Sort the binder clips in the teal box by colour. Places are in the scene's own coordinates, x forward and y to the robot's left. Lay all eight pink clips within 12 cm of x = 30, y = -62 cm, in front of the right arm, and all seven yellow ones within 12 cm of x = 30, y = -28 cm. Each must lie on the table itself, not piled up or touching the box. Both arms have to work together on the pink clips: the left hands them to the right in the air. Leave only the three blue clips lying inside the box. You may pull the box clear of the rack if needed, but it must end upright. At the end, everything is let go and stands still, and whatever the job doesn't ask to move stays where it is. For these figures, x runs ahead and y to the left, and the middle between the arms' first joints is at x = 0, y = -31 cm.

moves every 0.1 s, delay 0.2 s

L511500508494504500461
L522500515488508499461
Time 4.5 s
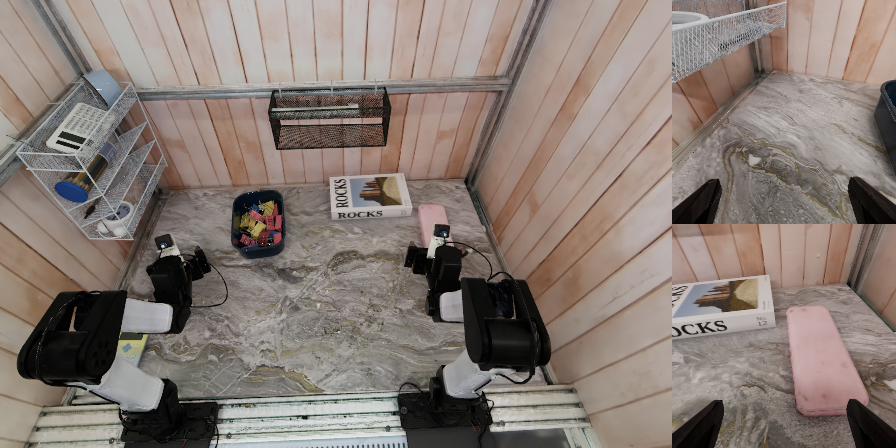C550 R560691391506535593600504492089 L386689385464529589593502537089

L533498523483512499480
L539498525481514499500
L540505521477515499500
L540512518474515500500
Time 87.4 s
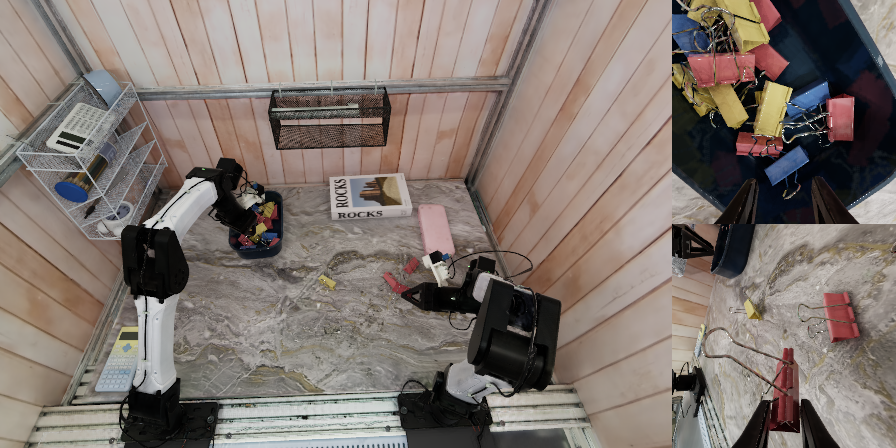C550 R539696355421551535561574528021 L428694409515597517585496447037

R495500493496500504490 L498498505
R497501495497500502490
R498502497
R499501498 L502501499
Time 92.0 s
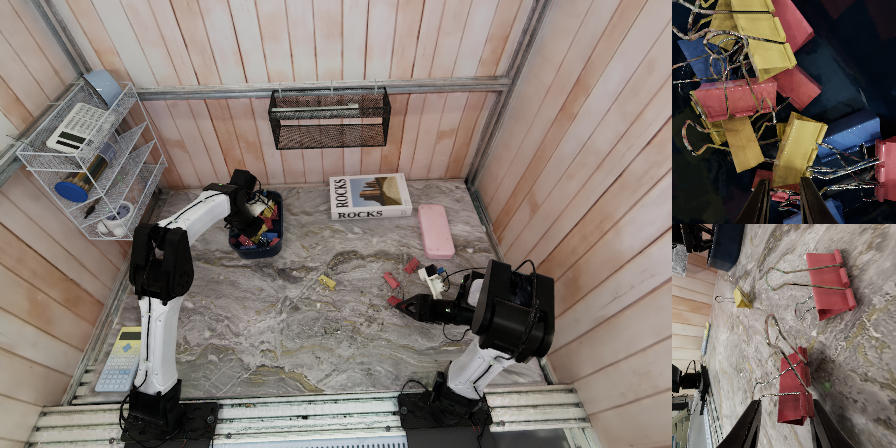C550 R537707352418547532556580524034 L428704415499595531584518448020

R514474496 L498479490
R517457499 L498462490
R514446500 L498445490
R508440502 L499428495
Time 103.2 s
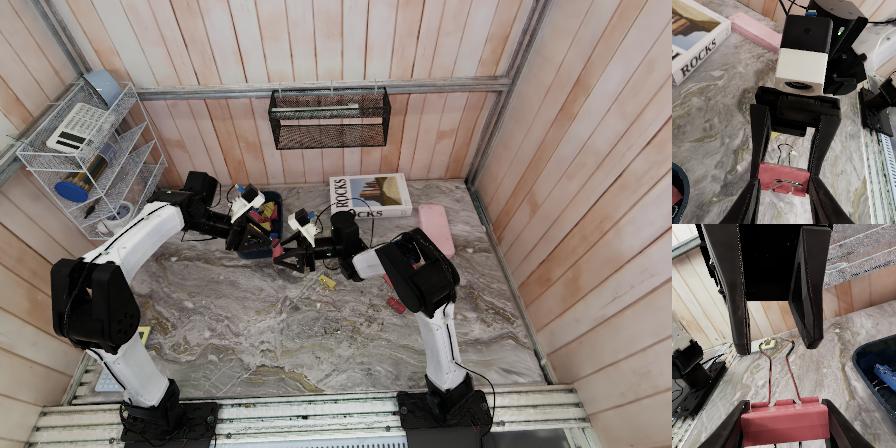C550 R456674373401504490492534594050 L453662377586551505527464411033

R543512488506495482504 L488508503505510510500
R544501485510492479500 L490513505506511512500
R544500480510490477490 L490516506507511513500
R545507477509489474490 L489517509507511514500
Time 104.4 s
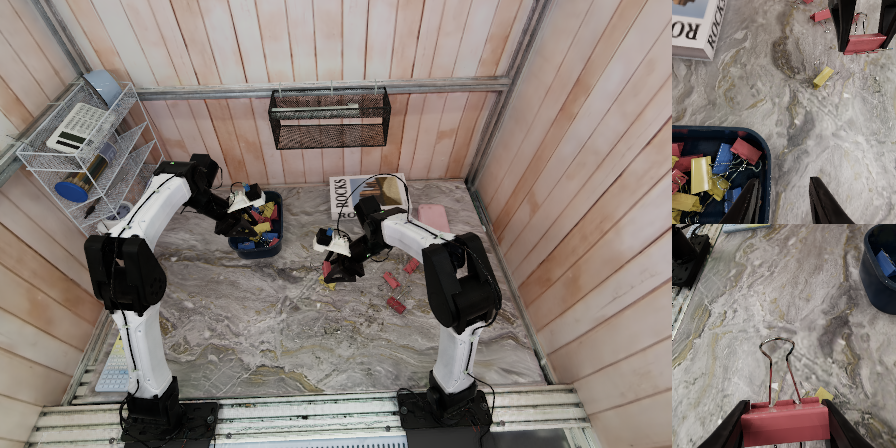C550 R489686366426565484491514599050 L442672391564576502511493401033

R551500475506492473504 L494515507507512514500
R552502476506492473500 L493516507507511514500
R553504475504492473490 L493516508506511514500
R554507473503493473490 L492516509507511515500
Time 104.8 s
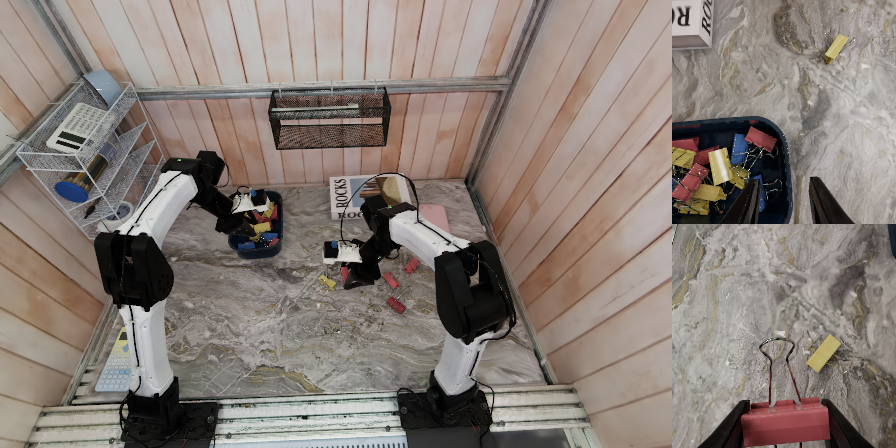C550 R502688363446583488486505599050 L440676395554584503501503400033

R554507472503493472504 L492516511507512515500
R555506472504493472500 L492518511507512515500
R554504473504493472490 L492517513507512514500
R553504474504493472490 L492518513507511514500
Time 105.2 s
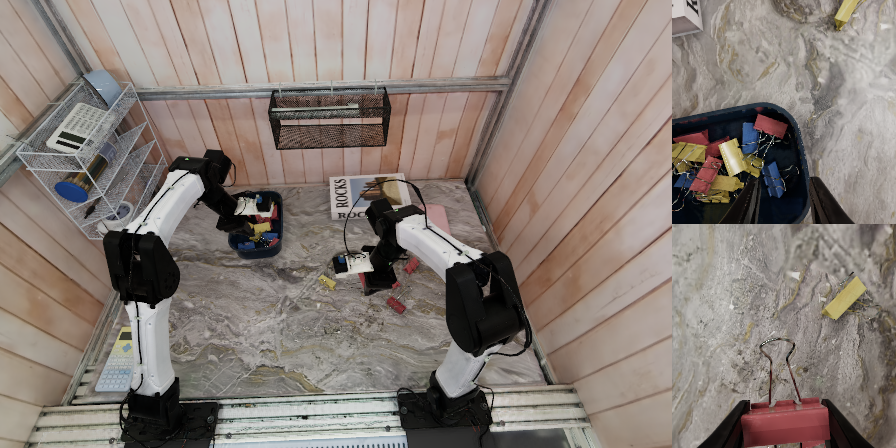C550 R515690359469595494481500598050 L438679398542591505490510401033

R553504474504493472504 L492517514508511514500
R553505474504493472500 L492517515509511514500
R552504475504492472490 L492517516509512514500
R548502478505492473490 L492518516508511514500
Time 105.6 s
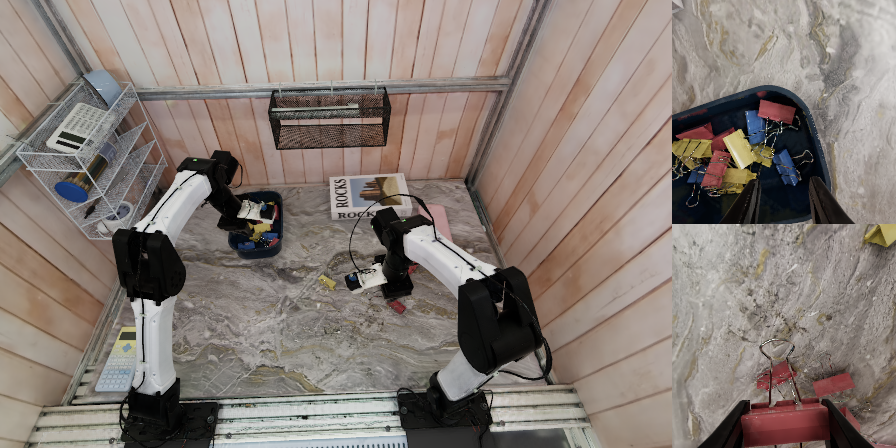C550 R529693355495600502476497597050 L435684401530595508479515403033

R542501482504493476504 L493520513506510513500
R536500485503494479500 L494518511505509511500
R526499488501496486490 L496514507503506508500
R523498488501496488490 L497513505502505507500
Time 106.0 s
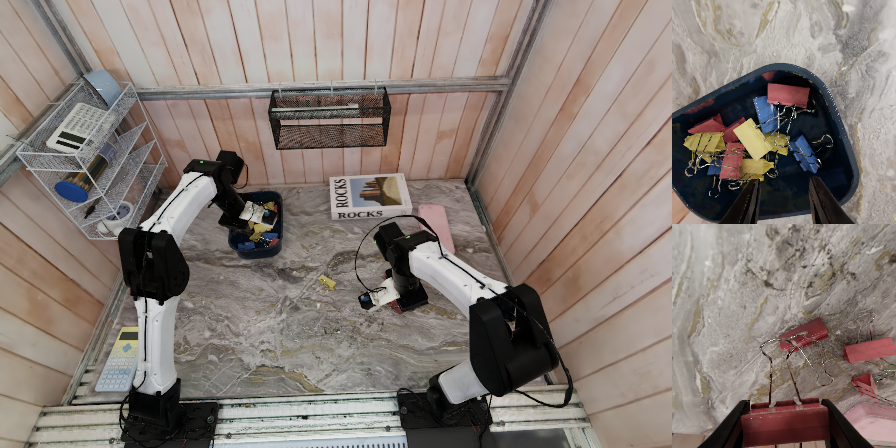C550 R541694351518598509469497595050 L433687406519597515468521407033

R521498487500497489504 L497514504501505506500
R520498486500497489500 L498514503500505506500
R518499486499497490490 L499514502500505505500
R517499487499497491490 L499514502500504505500
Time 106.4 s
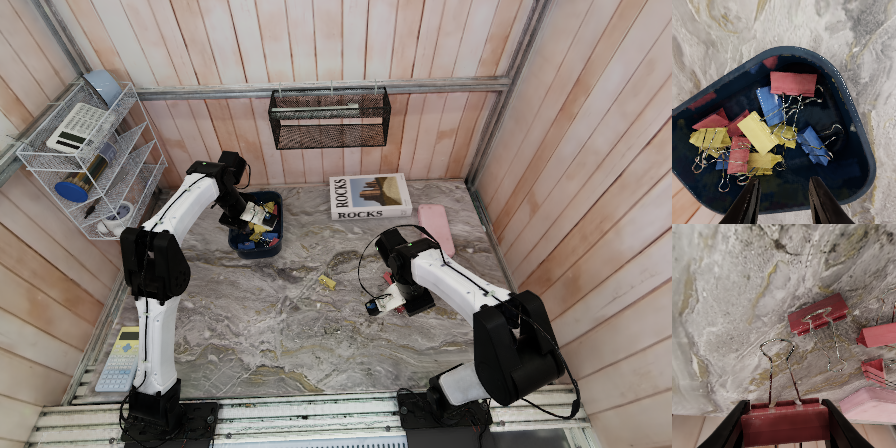C550 R546695350528595514467496594050 L432688408514597519463523410033

R517498487499497492504 L500513501500504504500
R516498487499497492500 L500512502500504504500
R515498487498497492490 L500511501499504504500
R512498488497498494490 L500510500499503503500
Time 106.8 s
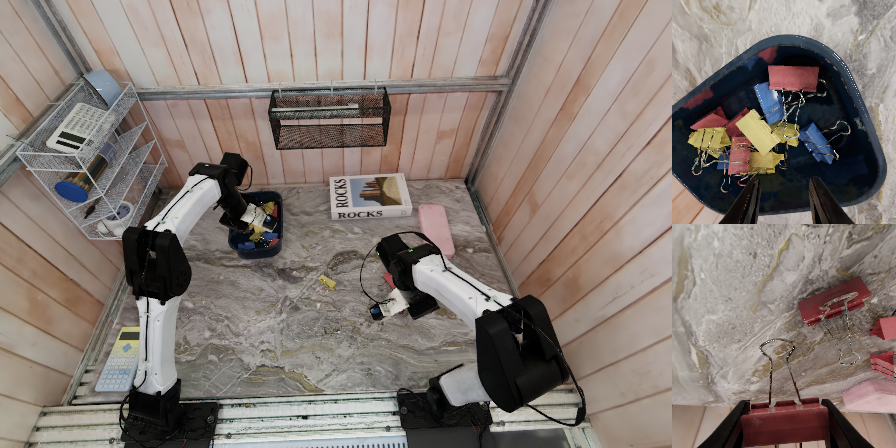C550 R549695349534592517465496594050 L431690409511597520460523411033

R510498488496498495504 L501509499498502502500
R508498488496498496500 L501508499498502502500
R507498488496498497490 L502508498498502502500
R507498488496498497490 L502508498
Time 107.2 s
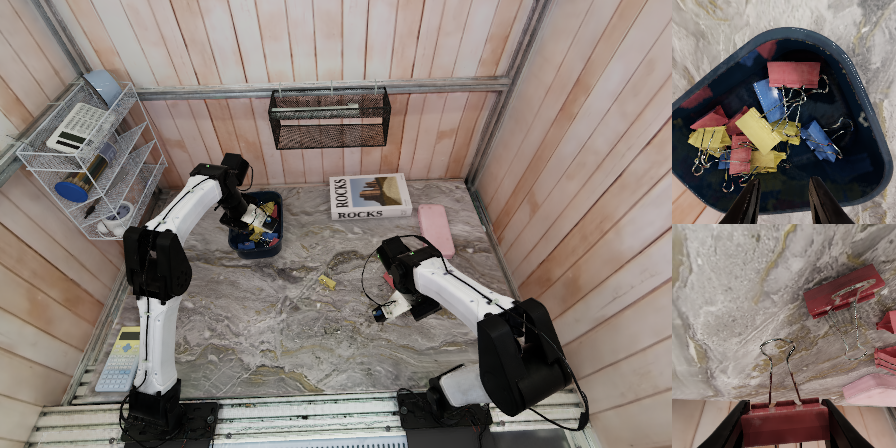C550 R551695349537591519464496593050 L431690410509597521459523412033

R507498488496498497504 L502506498
R506499488496499497500 L501503499
R505500490496499498490
R503500493497500499490
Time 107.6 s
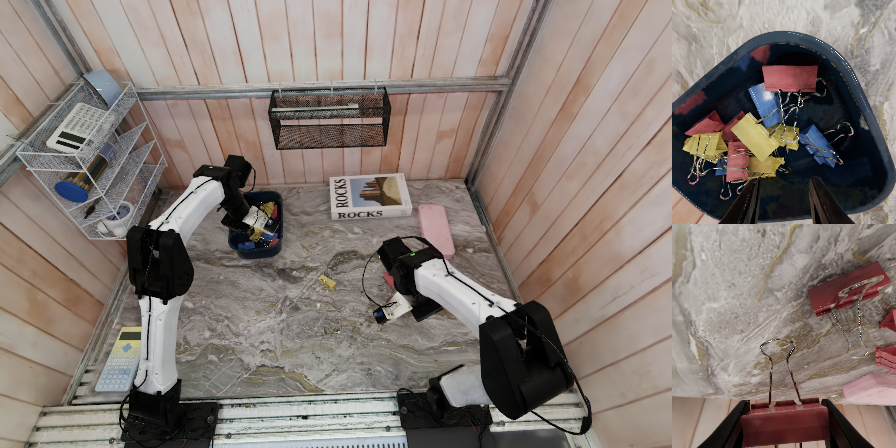C550 R552695348538591519463496593050 L431692410508598519457521412033

R502500496498500499504
L500498501
R500500500500500500490
hold
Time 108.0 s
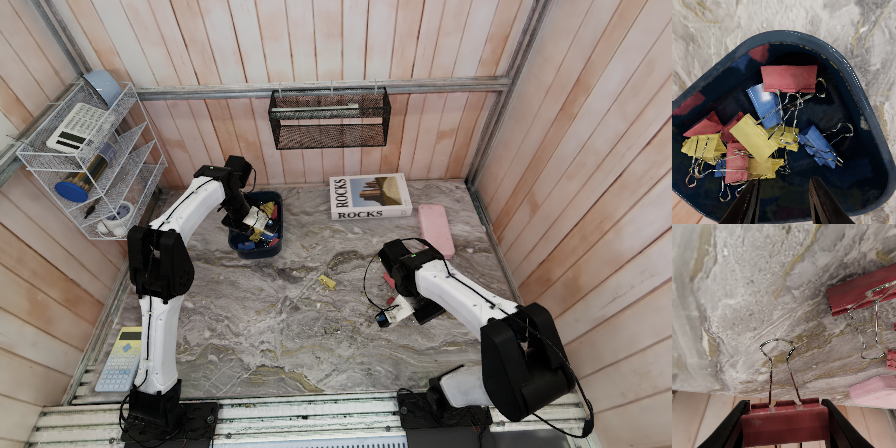C550 R553695346539590516463500593050 L431692410508598519457521412033

R500500501500500500504
hold
R500503501500500500490 L502512499497497497500
R500507501 L506524498495495495500
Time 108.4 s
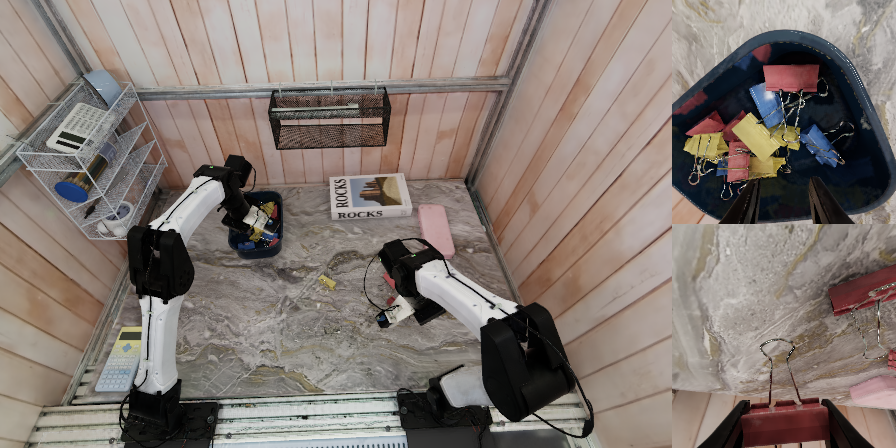C550 R553695346540590516463500593050 L431692410508598520457521412033

R500510501500500500504 L506528499495495495500
R499513502 L506527499496496496500
R499513504501501501490 L504517500498497497500
R498514505 L504509501500498497500
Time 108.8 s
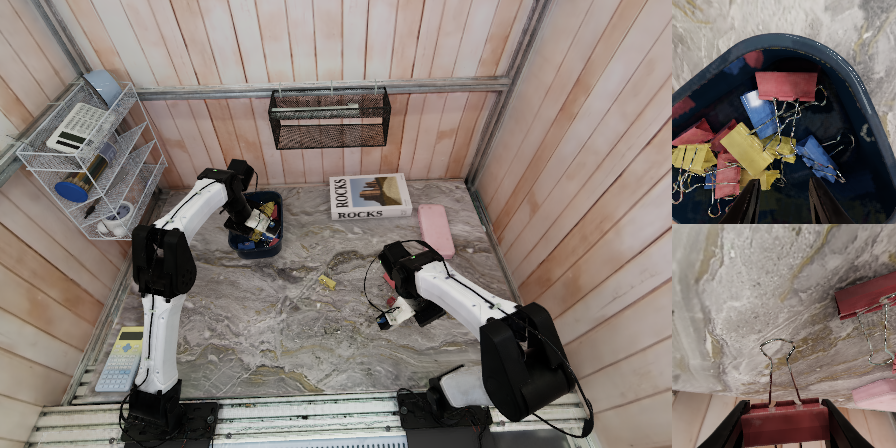C550 R553696345540590515462501593050 L432697409509598516459518411033

R498515505501500501504 L504505500500498497500
R498516505 L503505499500498497500
R498516504501500501490 L503504499499498497500
R498516505 L503503498499499497500
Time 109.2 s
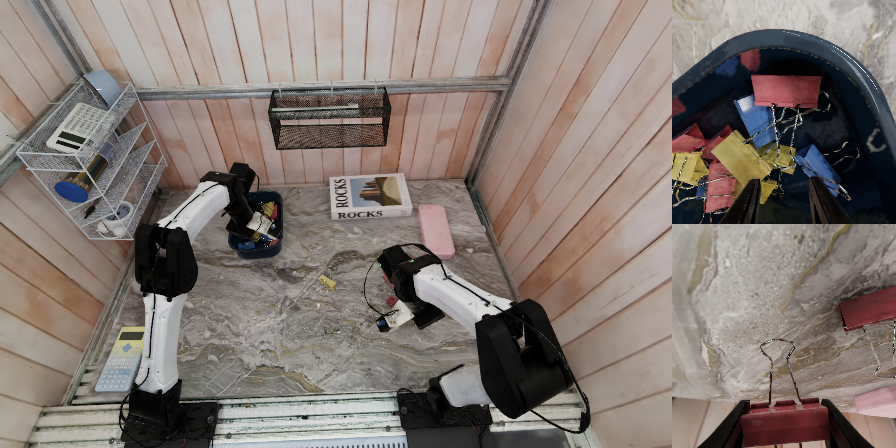C550 R553700345540590515462501593050 L432700410509598516460518410033

R497516505501500501504 L503505499
R497515505 L502509499
R497512505501501501490 L501508500
R498511505 L501506502
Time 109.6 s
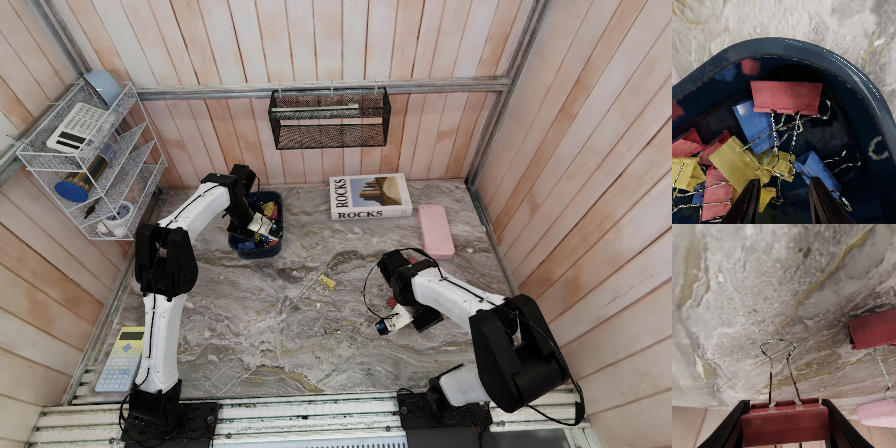C550 R553704345540590515462501592050 L433702409511598515461518410033

R498511505502501501504 L502505503
R499511503 L501507502
R499512503501501501490 L501509501
R499512504 L501510501
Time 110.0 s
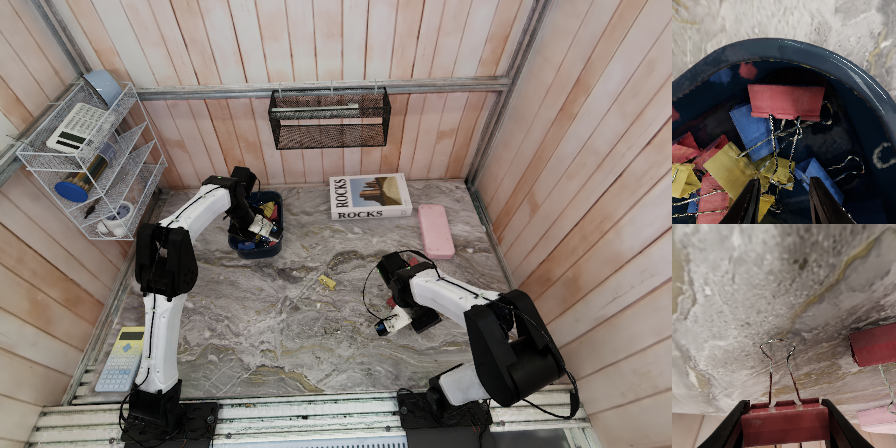C550 R553706345540590516462500592050 L433703410512598516461519410033

R498512504501501501504 L501511501
R498509503 L501509500
R498507503501500501490 L501507500
R499505503 L501505499
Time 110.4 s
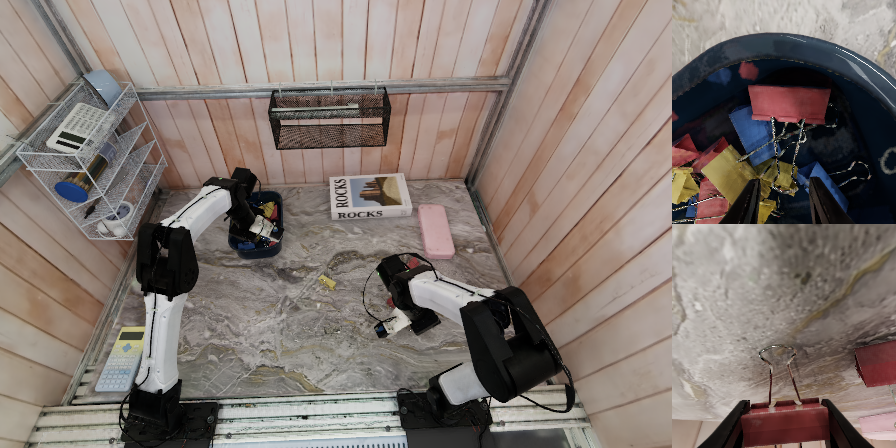C550 R553709345540590516462500592050 L433705410512598516461519410033

R499504503500501500504 L501504499
R499504502 L501504499
R499504502500501500490 L501505499
R499503502 L501504499
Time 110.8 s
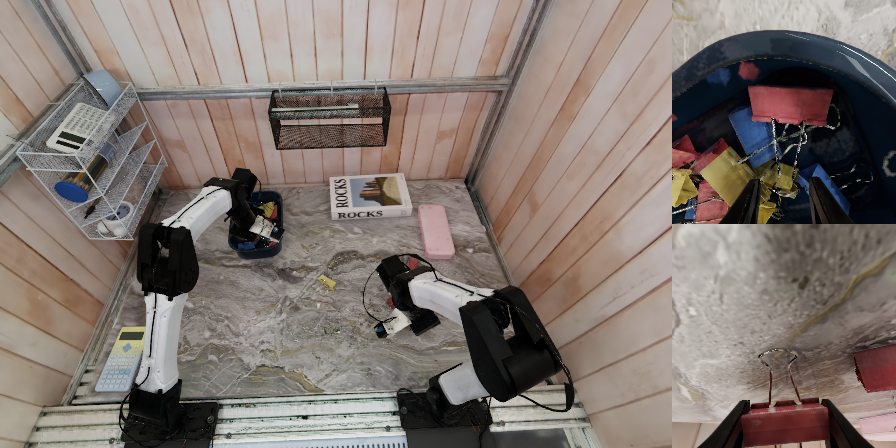C550 R553710346539590516462500592050 L433705411512598516461519410033

R499501502501501501504 L501503499
hold
R500500501500501500490
hold
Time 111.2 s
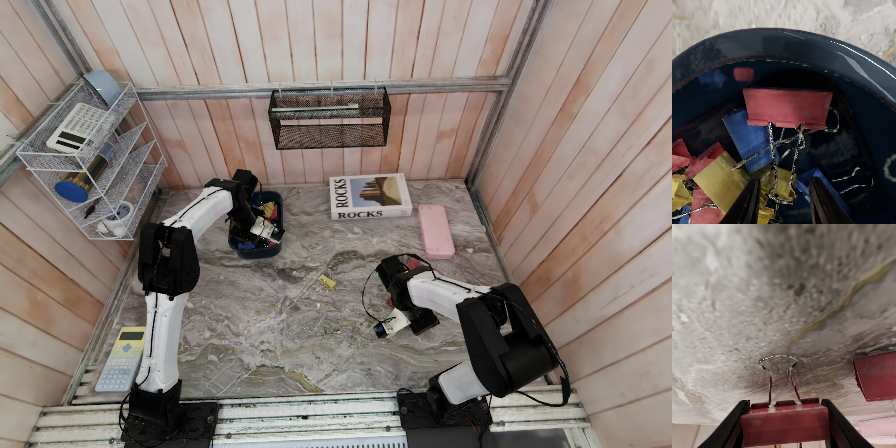C550 R553710346539590517462500592050 L433706410512598515461519410033

R500500500500500500514 L500499500500500500475
R500499500500500500513 L500499500500500500475
R500499500500500500510 L500499500500500500488
L500499500500500500490
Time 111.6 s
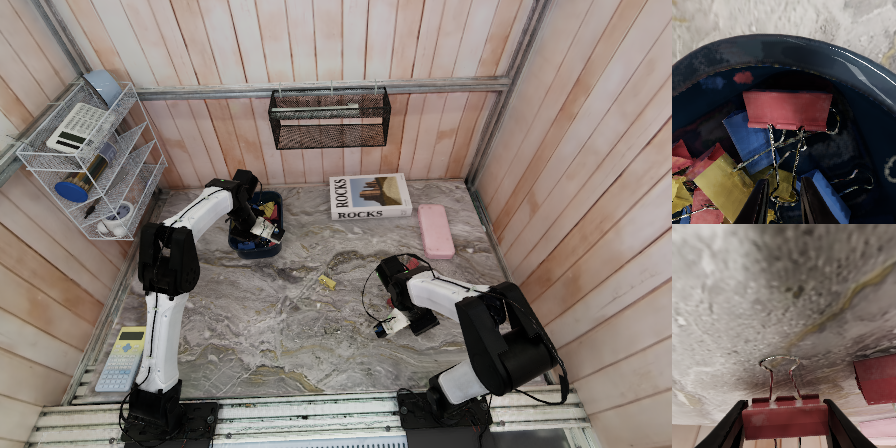C550 R553711346540590516462500593057 L434706410512598515461519410021

L500499500500500500490
L500499500500500500490
R496483499 L499489500
R493467498 L499479499
R493448504 L496465504
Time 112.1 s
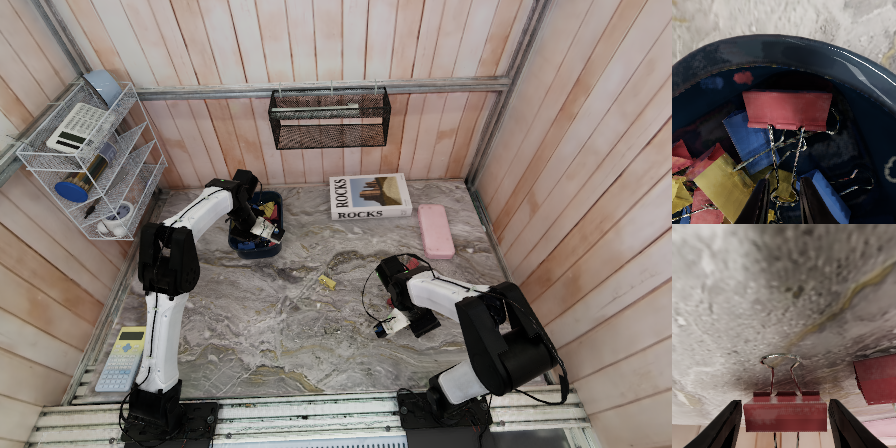C550 R553710346540590516463500593062 L434706410512598515461519410020

R494438508 L493456507
R500437510 L487452511
R503440509495500498500 L482456510
R506461500494499498500 L481475502495500502490
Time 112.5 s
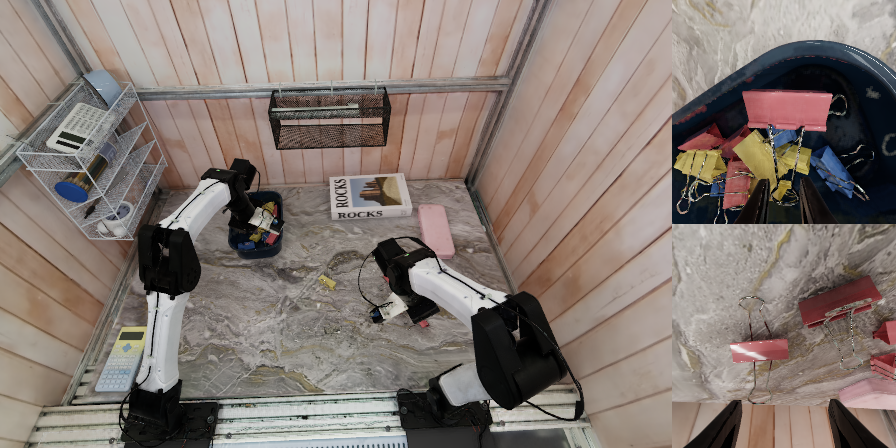C550 R549695351538590520463495593062 L434696414513597519461522411020

R507483493493499497500 L483493488492500502490
R507501487492499497500 L488506475488501503490
R505503490493499497500 L493503483492501502490
R504503494495499498500 L497500492497502501490
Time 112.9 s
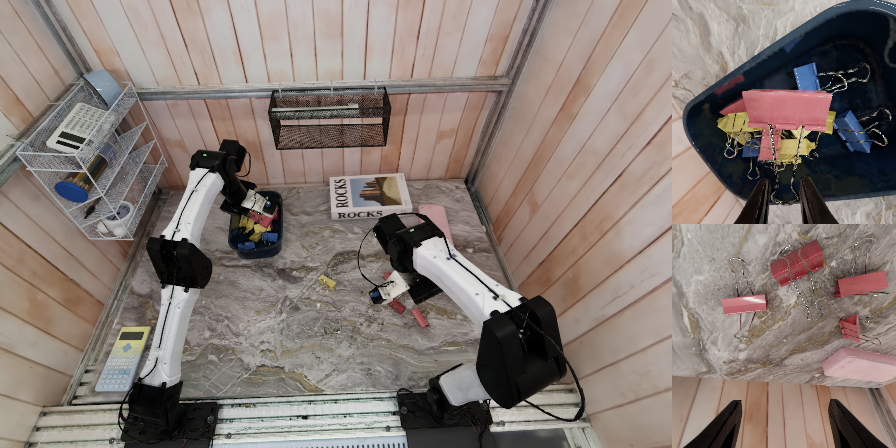C550 R549682355538590520463494593062 L430687418513597521463524410020

R503502496496499499500 L497499496
R502501498 L498498499
L498498500
L500498501
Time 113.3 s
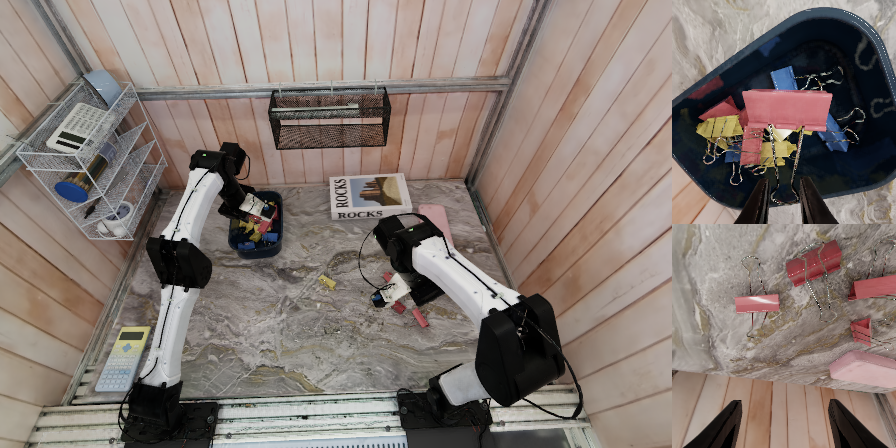C550 R550682353539590517463499593062 L429687415512598516462519409020

hold
hold
R493500502498506505518 L505497499502501497490
R487499505495512509518 L510494496505503494490
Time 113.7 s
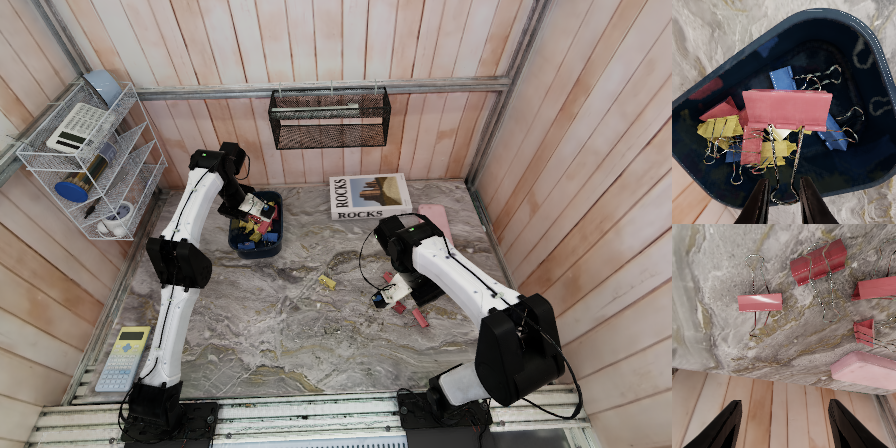C550 R550682353539591516462500593062 L429687415512598516461519410020

R481498508493518513510 L514491494507504491490
R479497507493521515500 L517473500515504488490
R478498503491522516500 L521458518524505485490
R478498500490523517500 L520464517523505485490
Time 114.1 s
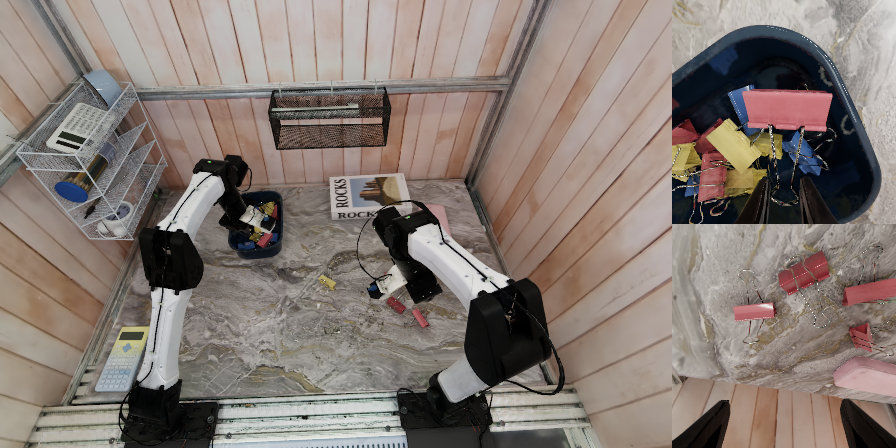C550 R547682356534594508471503596080 L430694408514599506460511409020

R477498500490523517500 L517475511518506486490
R476498499490523517500 L515481507516506486490
R475497499489523517500 L516479507516506486490
R474497500489523518500 L516475506517506486490
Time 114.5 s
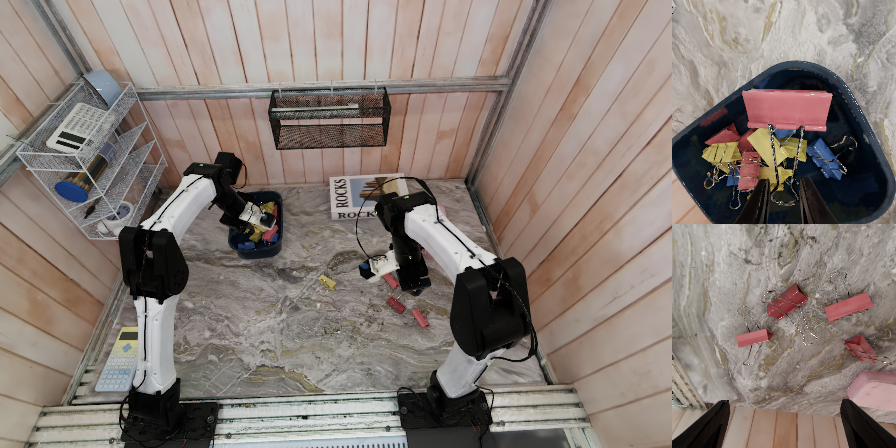C550 R541682358520598494491508599080 L435689409527594519458529414020

R474497501489523518500 L515472507518506485490
R473497501489523518500 L514471507518505485490
R473496501488523518500 L514473506517505485490
R472495502488523518500 L515473505517505485490
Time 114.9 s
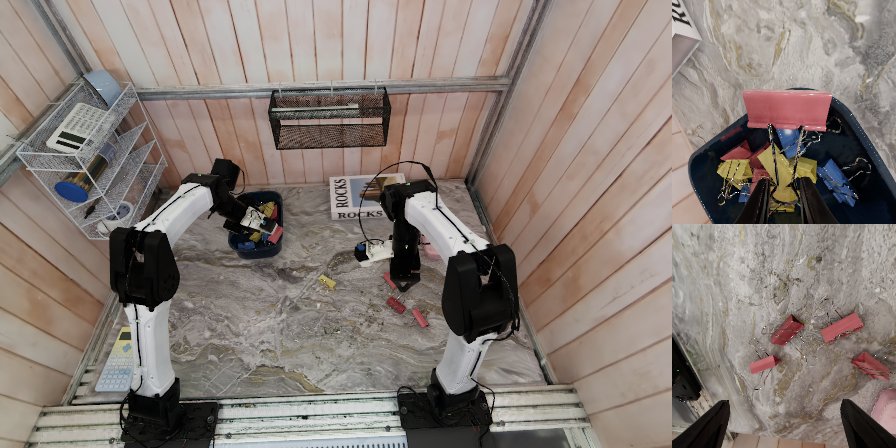C550 R535682360502598482510517598080 L439689408539589524458541419020

R472495503488524518500 L516474504517506486490
R471494503488524518500 L516473504517506486490
R471494504489524518500 L516471504517506485490
R471493505489523518500 L515471503517506485490
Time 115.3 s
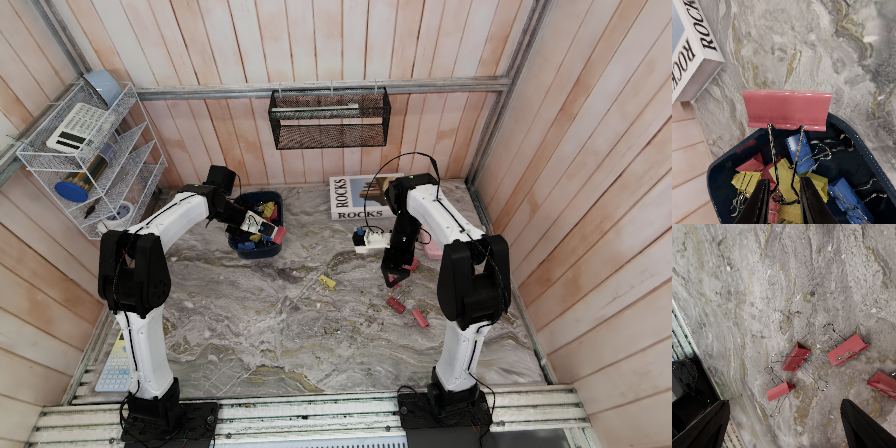C550 R529682362482595474527530592080 L442689407550581529459552425020

R471493507489523519500 L515471502517506485490
R471493509489523519500 L515471502517506485490
R471493511489524519500 L515471502517506485490
R470493512490524519500 L515471501517505485490
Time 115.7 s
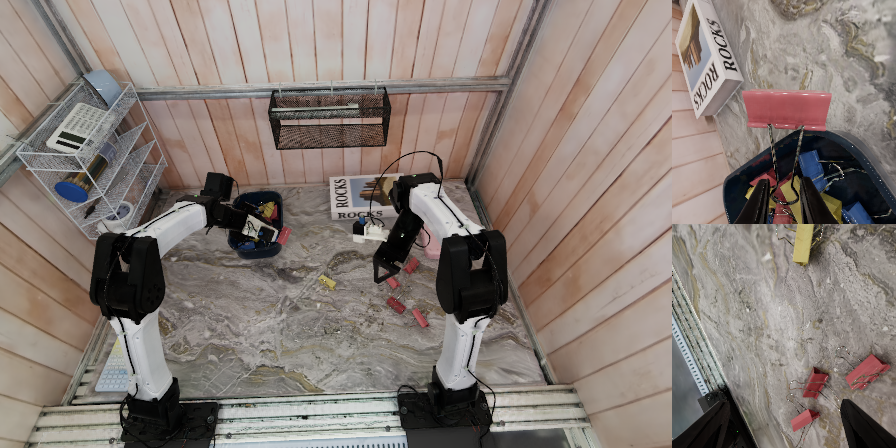C550 R523681363462588470540544580080 L446688406561572533462563432020

R470494513490524519500 L514470501517505485490
R470495512489524520500 L514469501516505485490
R471495512489524520500 L515468501516505484490
R472494514490524520500 L515469500516505484490
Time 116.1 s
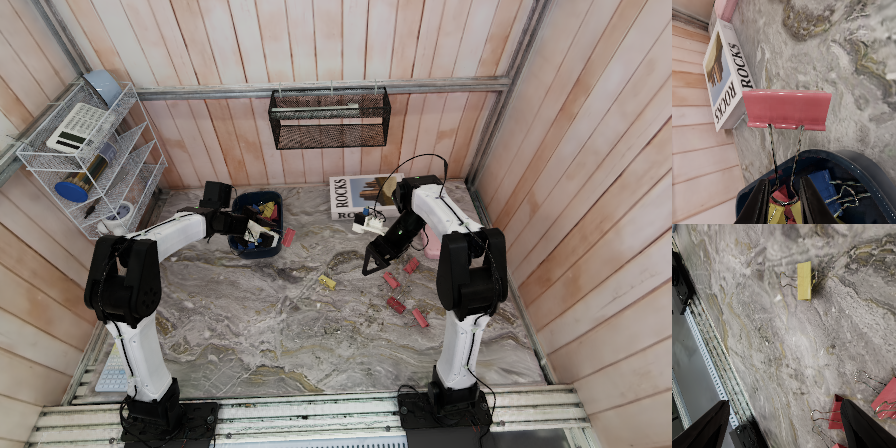C550 R516680366444578473548558566080 L450688404570562535466572440020

R472492515491524520500 L515469498516505484490
R472488516493524520500 L515468498516505484490
R473484517494524520500 L514467498517505484490
R473479519496523521500 L514466498517506484490
